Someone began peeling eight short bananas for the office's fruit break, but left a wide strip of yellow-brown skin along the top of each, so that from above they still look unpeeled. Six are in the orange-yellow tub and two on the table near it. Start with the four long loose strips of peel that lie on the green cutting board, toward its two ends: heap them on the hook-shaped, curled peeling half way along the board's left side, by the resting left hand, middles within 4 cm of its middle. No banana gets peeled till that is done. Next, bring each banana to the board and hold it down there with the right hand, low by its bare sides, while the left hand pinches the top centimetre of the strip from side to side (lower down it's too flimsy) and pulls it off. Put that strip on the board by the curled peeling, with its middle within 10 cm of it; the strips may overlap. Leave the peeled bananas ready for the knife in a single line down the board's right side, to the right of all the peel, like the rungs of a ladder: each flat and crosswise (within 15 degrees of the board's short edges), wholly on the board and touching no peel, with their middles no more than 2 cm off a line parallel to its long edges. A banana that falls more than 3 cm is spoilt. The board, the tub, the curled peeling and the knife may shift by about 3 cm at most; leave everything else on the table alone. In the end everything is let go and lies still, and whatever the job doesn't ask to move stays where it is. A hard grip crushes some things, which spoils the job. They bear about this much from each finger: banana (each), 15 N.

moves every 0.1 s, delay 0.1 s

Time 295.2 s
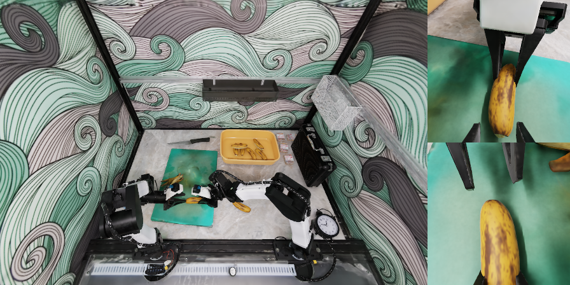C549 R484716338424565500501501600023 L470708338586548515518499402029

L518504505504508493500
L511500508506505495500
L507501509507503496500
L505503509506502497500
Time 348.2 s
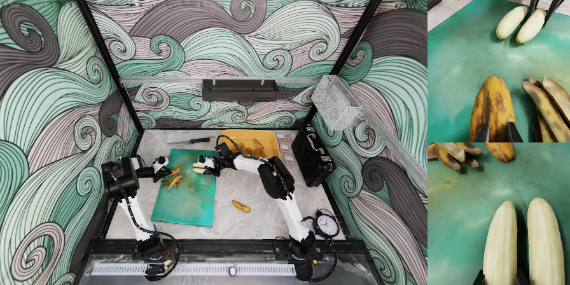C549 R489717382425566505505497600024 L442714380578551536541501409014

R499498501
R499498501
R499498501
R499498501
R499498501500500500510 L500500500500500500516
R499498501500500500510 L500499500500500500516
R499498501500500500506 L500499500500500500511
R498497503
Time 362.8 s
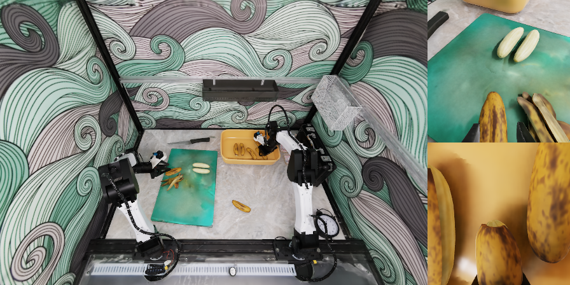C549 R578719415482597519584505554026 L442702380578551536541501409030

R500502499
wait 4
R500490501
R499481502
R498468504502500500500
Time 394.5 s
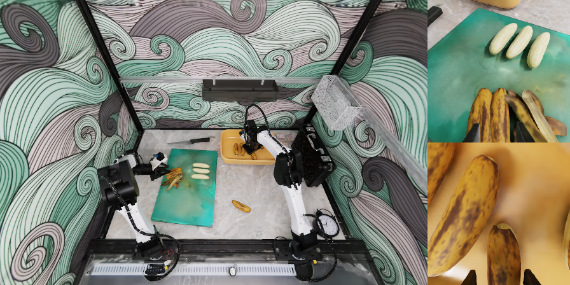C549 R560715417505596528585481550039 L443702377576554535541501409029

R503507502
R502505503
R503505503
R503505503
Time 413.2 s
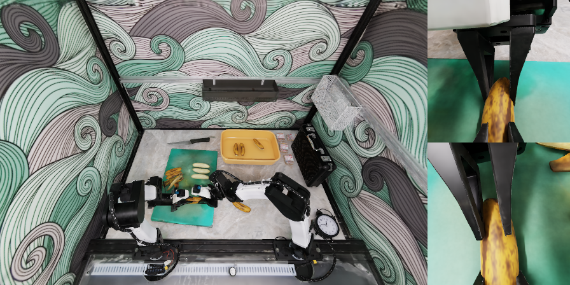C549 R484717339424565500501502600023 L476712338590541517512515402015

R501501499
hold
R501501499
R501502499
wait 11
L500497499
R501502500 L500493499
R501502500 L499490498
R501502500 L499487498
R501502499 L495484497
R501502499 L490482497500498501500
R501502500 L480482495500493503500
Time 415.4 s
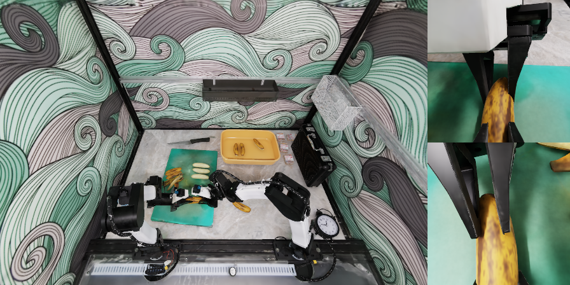C549 R484717338424565499501502600023 L476709338590541517512514402015

R501502500 L472482493500487505500
R501495500 L469482504498487506500
R501489500 L471484513495490506500
R501488500 L479491513494495505500
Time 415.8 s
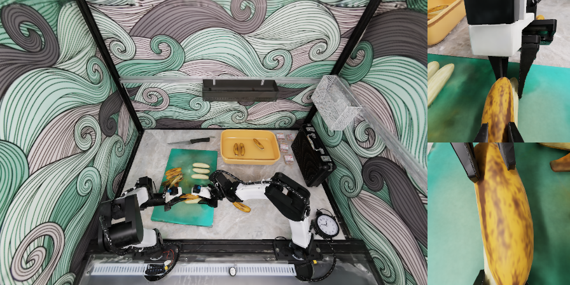C549 R484717338424565499501502600023 L467702340586542530526515405015

R501483502 L479494522494496505500
R501479505500501500500 L479499525493496504500
R501474507 L476499533493496504500
R501475507 L479500526495497504500
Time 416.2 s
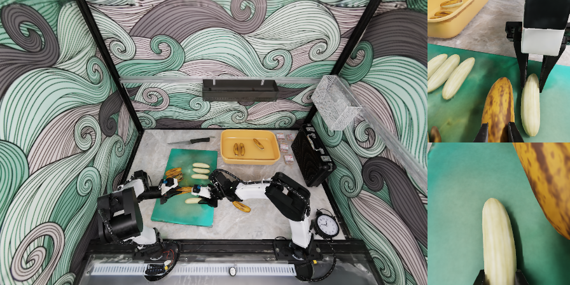C549 R485717338426567498501504600023 L461699349584544531529512405015

R501474519500503503500 L479501526495496504500
R501474531499504504500 L478503527494496503500
R500472542498506505500 L475503535493495503500
R495472537500504507500 L479503528494496504500
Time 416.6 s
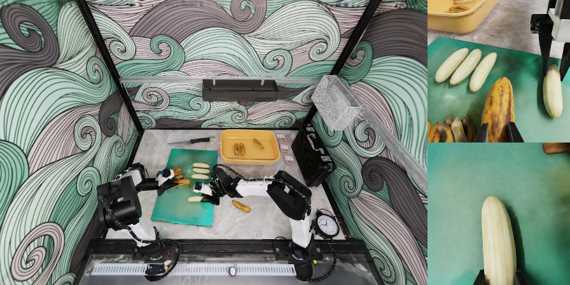C549 R489717344429571498507510599023 L456699359583545533532509406015

R491472535500502508500 L479503527494496504500
R490472535500502509500 L478504528493495503500
R490471541499502509500 L473504536493494503500
R491471536501502509500 L477504527494495503500
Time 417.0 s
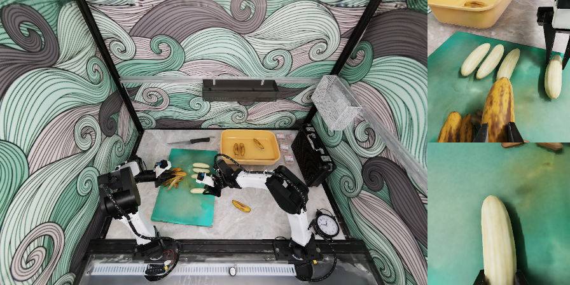C549 R490717354430571498512515598023 L450699370582546535536507407015

R491474529502501509500 L478508526493495503500
R488477519503499509500 L479512525492495503500
R486478516503499509500 L479514525492495503500
R486482514504499508500 L482519517494496504500
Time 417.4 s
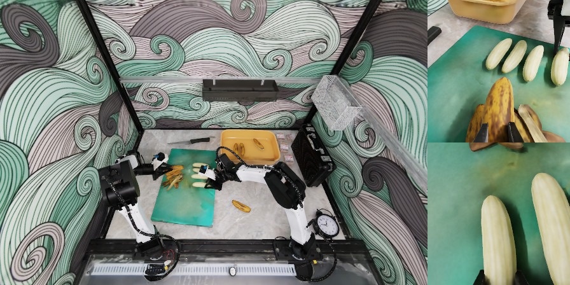C549 R491717360429570498515519597023 L445701379581547536539503408015

R487484511505499507500 L487521509496497504500
R488486510505499507500 L489523505497498504500
R488487510506499507500 L490520505498499504500
R488489510506499506500 L490519504499499504500
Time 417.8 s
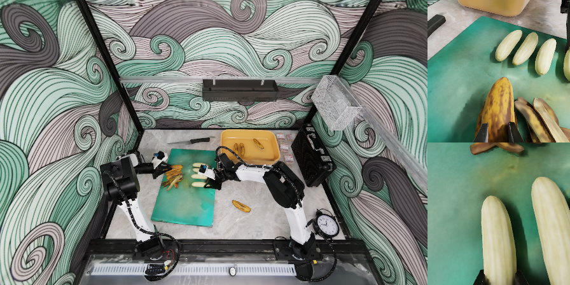C549 R491717360428569497514520597023 L444706381580548535540500408015

R489491510505500506500 L491516503500499504500
R490492510505500505500 L491515503501499505500
R491493509505500505500 L491515502500499504500
R491494508505500504500 L492517500499499504500
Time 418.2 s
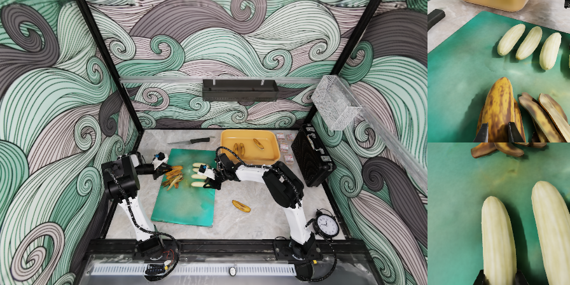C549 R490717360427568497513519597023 L444708382580548536540501408015

R492495508505500504500 L493519499498499504500
R493496508505501504500 L493516498499499504500
R494496508504501503500 L493512498499499504500
R495496508504501503500 L493510498498499504500
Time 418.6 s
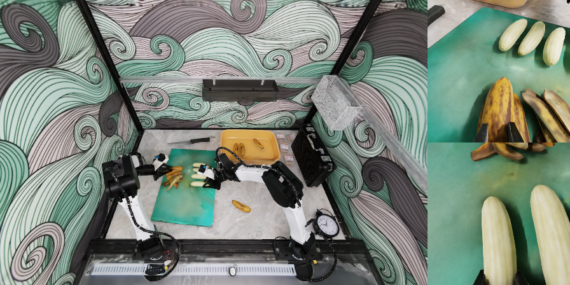C549 R490717361426567497513519597023 L444710382580548536540501408015

R495496508504501502500 L493509499498499504500
R495496507504501502500 L493509498498499503500
R495496507504501502500 L493509499498499503500
R496496507504501502500 L494508499498499503500
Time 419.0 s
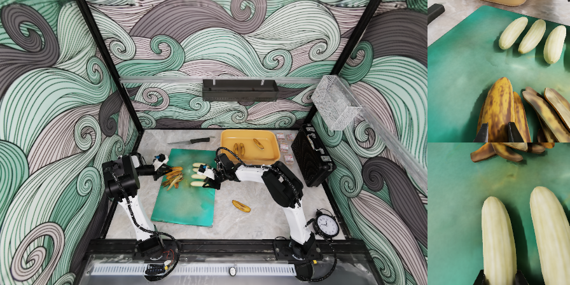C549 R489717361425566497513518598023 L443711382579549536541501409015

R497496507503501502500 L496505499
R497496506503501502500 L498502500
R498496505
R498496503
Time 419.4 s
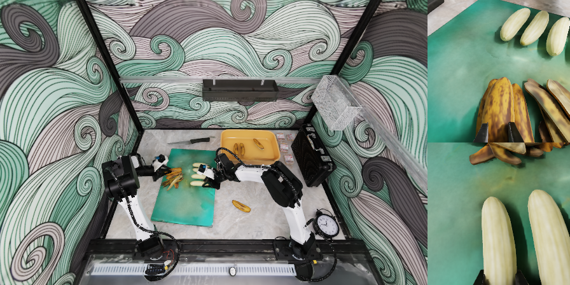C549 R489717362425566498513517598023 L442713382578551535541500409015

R499496503
R499496502
R499496501
R499496500
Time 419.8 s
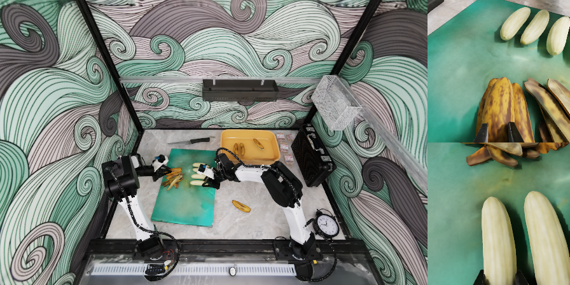C549 R489717362425566500513516598023 L442713382578552535541500409015

R499496500
R499496500
R499496500
R499497500
R499497500
R499497500
R499497500
R500497500
R500497500
R500497500
R499497500
R499497499500499500510 L501499500501500500515
R499497500500500500510 L501499500501500500515
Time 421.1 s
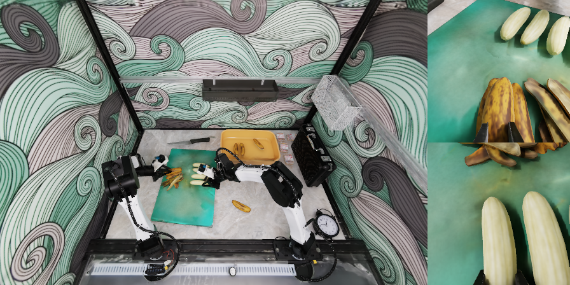C549 R489717363425566500514516598027 L442713382578552535541500409020

R500497500500500500506 L500499500501500500510
R500498500
R500498500
R500498500
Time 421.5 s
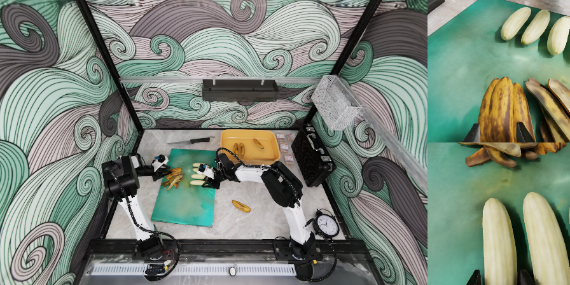C549 R488717363424565500514516598032 L442713382578552536541501409029

R500489502 L501493499
R501481503 L501486499
R500470504 L501477499
R498461505 L501468500
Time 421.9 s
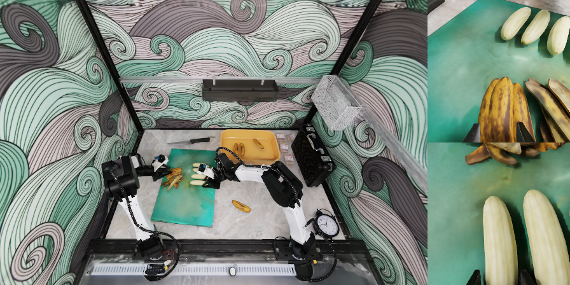C549 R489716362426567499514517597032 L442713381578552535541500409029

R497450507502499503508 L500465501
R498446508502499503508 L500466502
R500451507 L501473500
R509456510500501501500 L501481499
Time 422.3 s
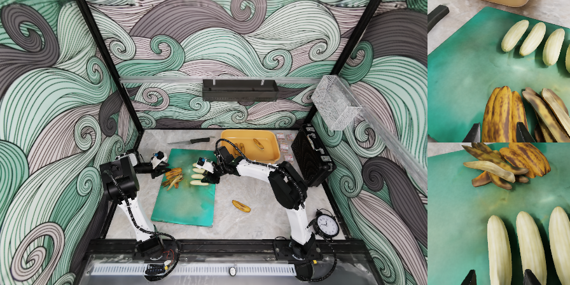C549 R488702365425566501515515598040 L441705382578552536541501409029

R517461513500502499500 L501486499
R522464516499504499500 L501488500
R528471521500506499500 L501488500
R532480522501507498500 L500488501
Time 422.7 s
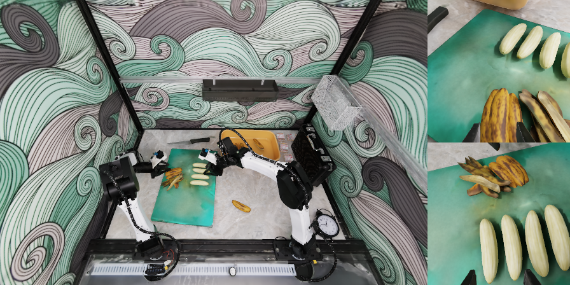C549 R494692371426567505521516596040 L442705382578552535541500409029

R535488524501508498500 L500488501
R524491518501506499500 L500489501
R523491519502506499500 L500492501
R525491521503507499500 L501497500
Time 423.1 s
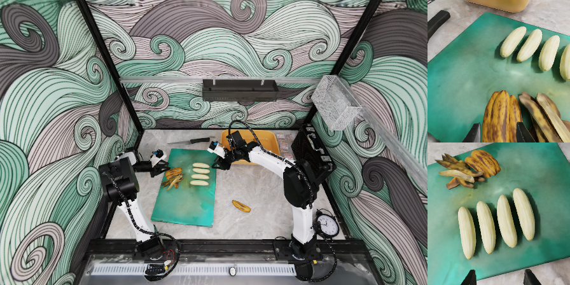C549 R505692379429570511532517593040 L442702382578552536541501409029

R531489525503508498500
R524488520503506499500
R526489521503507499500
R526488522504507499500
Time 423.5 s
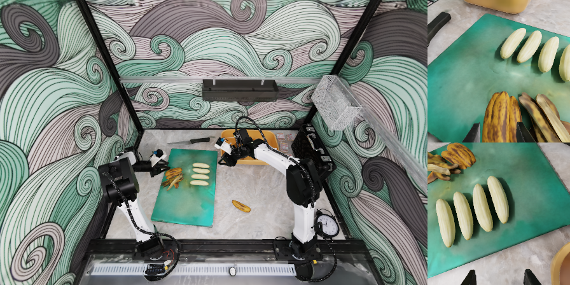C549 R514693385433573517541517590040 L442702382578552536541501409029

R529487526504508499500
R521486521504506500500
R524486524504507500500
R526488525504507499500
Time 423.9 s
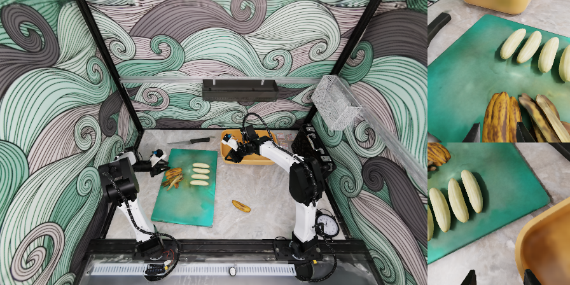C549 R523692392437574524550515586040 L442701382578551536541501409029

R530489528503508498500
R522491522503506499500
R525496523502507498500
R527502523500507497500
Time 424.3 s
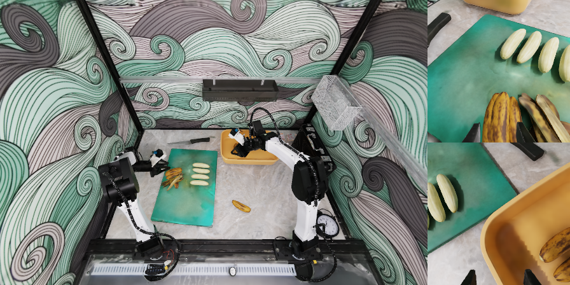C549 R532689399441574531558512581040 L442701382578551536541501409029

R531502527500509497500
R522504523500506498500
R526509523499507497500
R527511524498508497500
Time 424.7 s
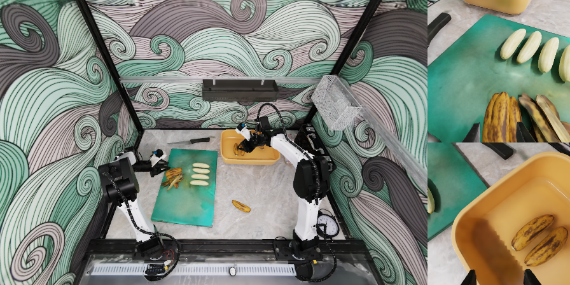C549 R541687406446575538565509575040 L442701382578551536541501409029

R531510528499509497500
R523509522499507498500
R526509523499508498500
R527509524498509497500
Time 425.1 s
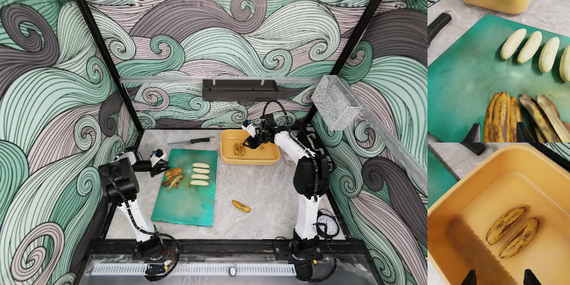C549 R551687413452576542572507569040 L442701382578551536541502409029

R532508529499510497500
R523509522498507498500
R527511522498508498500
R528511523497509498500
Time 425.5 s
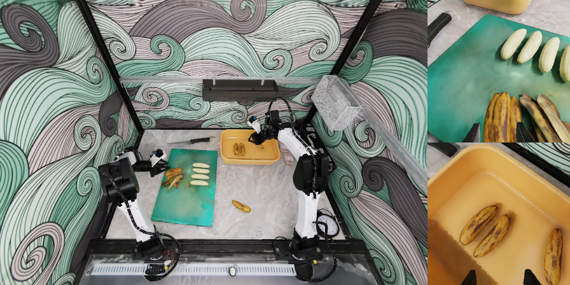C549 R559687420458578547578504563040 L442701382578551536541502409029

R533511528498511497500
R523511521498508498500
R526518520498509498500
R526525521497510498500
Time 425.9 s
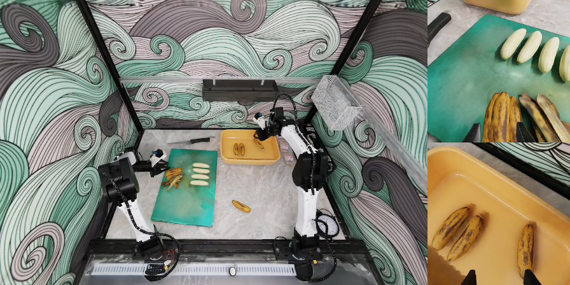C549 R568687427465579551584502555040 L442702382578551536541501409029

R526527523498510498500
R519533518498507499500
R513535512499504499500
R506533511
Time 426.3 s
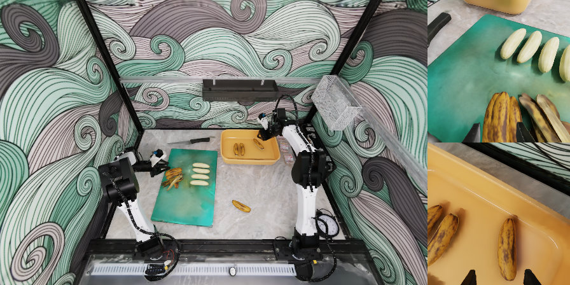C549 R575693431471580552588501548040 L442702382578551536541501409029

R503533510
R501527510
R500525508
R499524507
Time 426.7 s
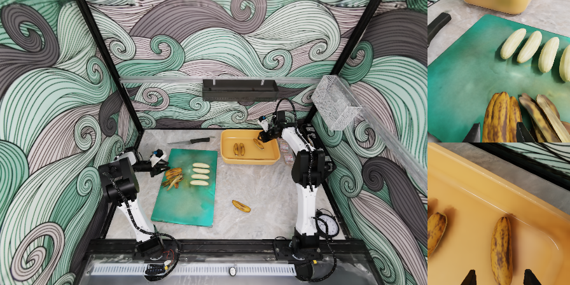C549 R575698433471580552588501547040 L442702382578551536541501409029

R499525506
R499525505
R500525505
R500526505
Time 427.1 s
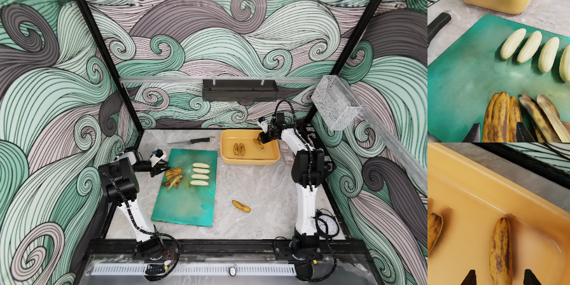C549 R575701433471580553588501547040 L442702382578551536541501409029

R499525505
R499522505
R499519504
R499518504
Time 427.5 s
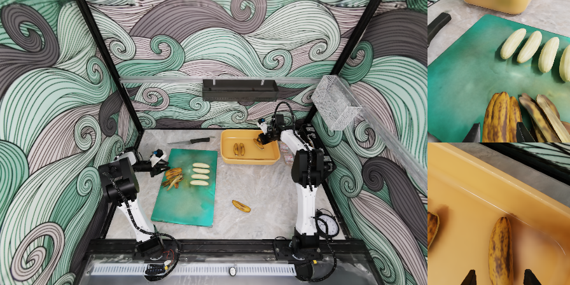C549 R575703433471580553588500547040 L442702382578551536541501409029

R499517504
R500517503
R500516502
R499510501
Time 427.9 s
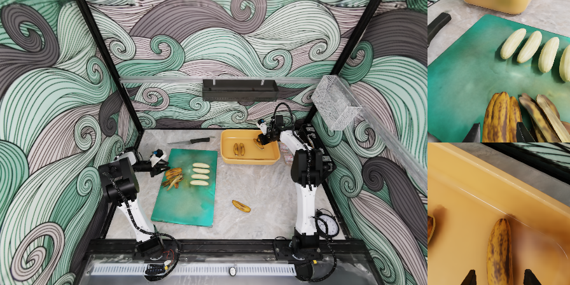C549 R575707433471580552588501547040 L442702382578551536541501409029

R499502501
R499497501
R499497501
R499498500
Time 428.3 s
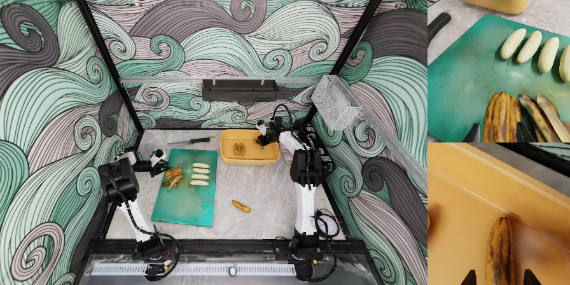C549 R575708434471580552588501547040 L442702382578551536541501409029

R499498500
R499498500
R499498499
hold
R500498500
hold
R499498499
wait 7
R500498500
R500498500
R500500501
R500503502
R500504502
R500507503
R499510503500499500500
R499511503
R499514503
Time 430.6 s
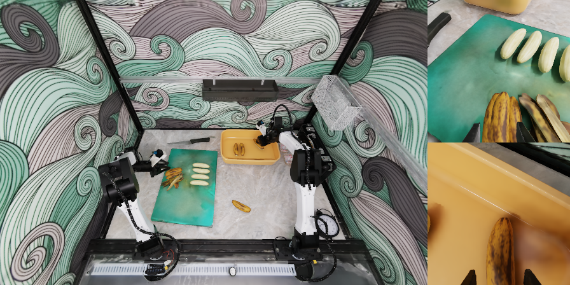C549 R575708434471580552588501548040 L442702382578551536541501409029

R500517503
R500518502
R500521502
R499524502
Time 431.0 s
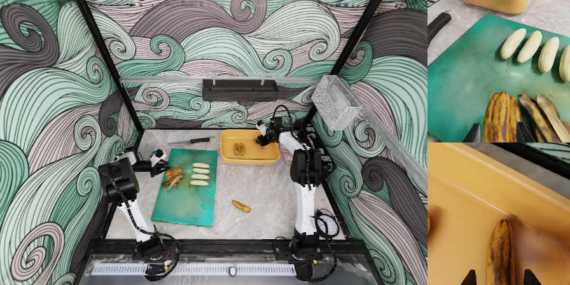C549 R575708434470579553588501548040 L442702382578551536541501409029

R500524502
R500525501
R500525501
R500523501
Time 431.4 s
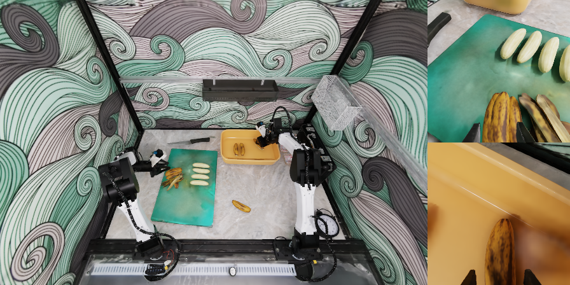C549 R575711434470580553588501548040 L442702382578551536541501409029

R500523502
R500524502
R499522502
R500521501
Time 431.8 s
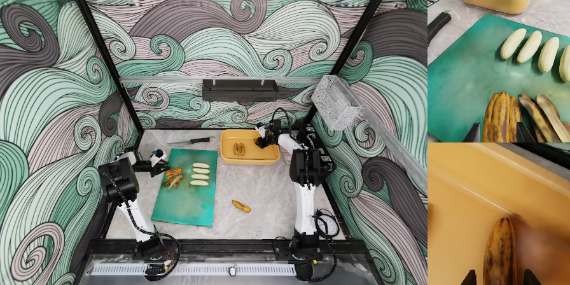C549 R575713435470579553588501548040 L442702382578551536541501409029

R500518501
R500516501
R500516500
R500516500
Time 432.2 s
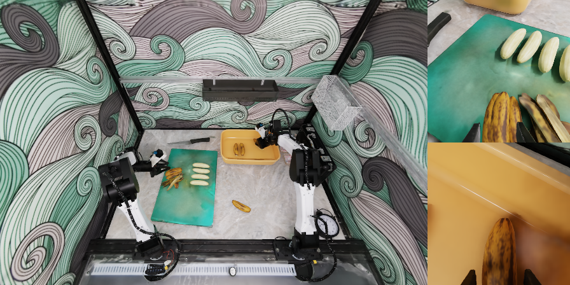C549 R575714435470579553588501548040 L442702382578551536541501409029

R500515500
R500510500
R500503500
R500498501
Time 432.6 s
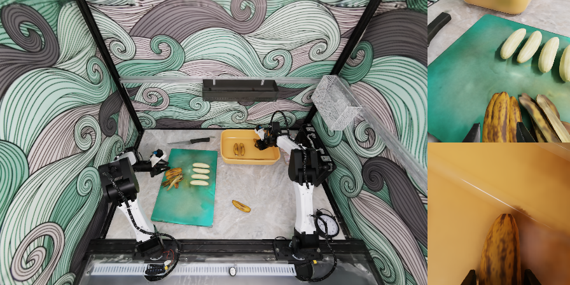C549 R575719434470581551588502548040 L442702382578551536541501409029

R500497501
R500497500
R500497500
R500497500
R500498500
R500498500
R500498500
R501498500
R501498500
R500498500
R500497500
R500498500
R500498500
R500498500
R500498500
R500498500
R500498500500500500495
R500498500500500500495
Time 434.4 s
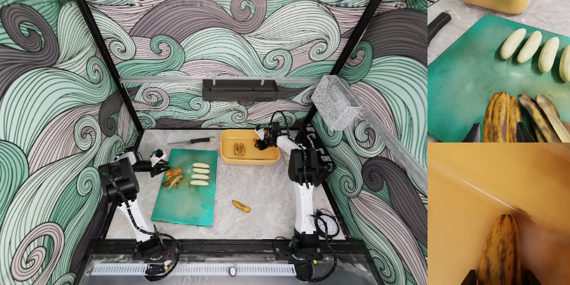C549 R575719435470580551588501548038 L442702382578551536541501409029

R500498500500500501495
R500498500500500500495
R500498500500500500495
R499498500500500500495
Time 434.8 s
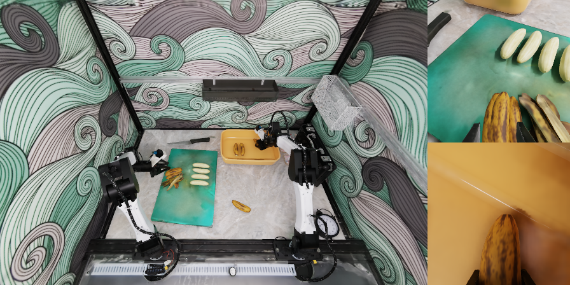C549 R575719435470580551588502548031 L442702382578551536541501409029

R500498500500500500495
R500498500500500500495
R500498500500500500495
hold
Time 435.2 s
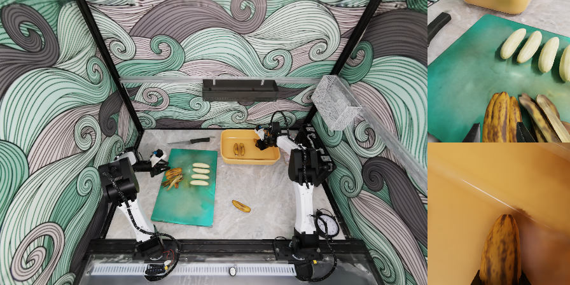C549 R575719435470580551588502548026 L442702382578551536541501409029

hold
hold
hold
hold
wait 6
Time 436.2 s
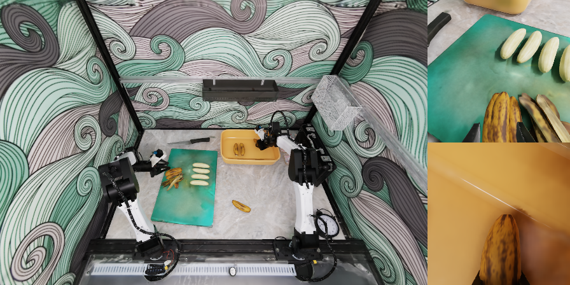C549 R575719434470581551588502548025 L442702382578551536541501409029

hold
hold
hold
hold
R500499501
R500499501
R500499501
hold
R500499501
R500498501
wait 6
R500489501
R500480501
R501466501
R501456500
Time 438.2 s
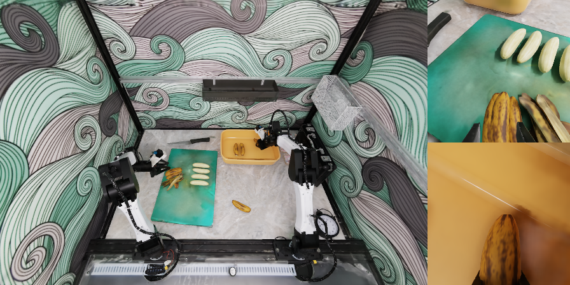C549 R575715434470581551588502548025 L442702382578551536541501409029

R500451498
R499453495
R498457492
R499475491497500500500
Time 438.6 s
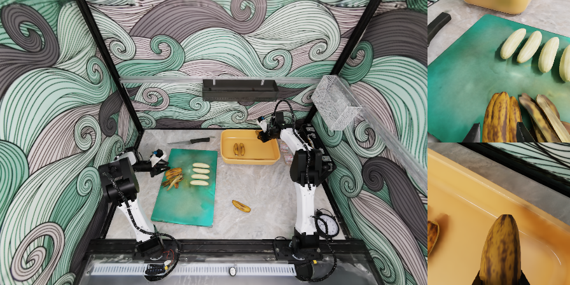C549 R575697436470578554588500548025 L442702382578551536541501409029

R490485481496497500500
R481492473495493500500
R473492468496490500500
R464496466497487500500
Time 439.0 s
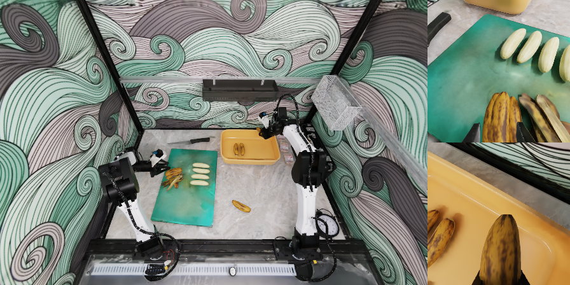C549 R573689431469579552586500551025 L442702382578551536541501409029

R460502464497486500500
R460508465497486500500
R471510476498490500500
R472509478499490500500
